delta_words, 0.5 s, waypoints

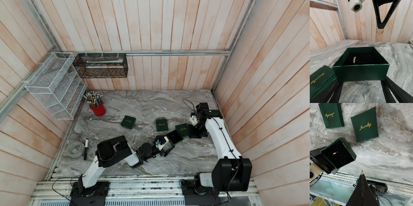R 203 757 355, -21 98 5, 98 21 2, 1. L 83 845 363, 86 10 51, 50 9 -86, 79. Camera 913, -1 78 63, 100 1 0

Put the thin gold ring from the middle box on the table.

R right 17 down 111 near 3 tipnear 2 cw 12 tipleft 18 close 1 L up 1 tipaway 0 close 3
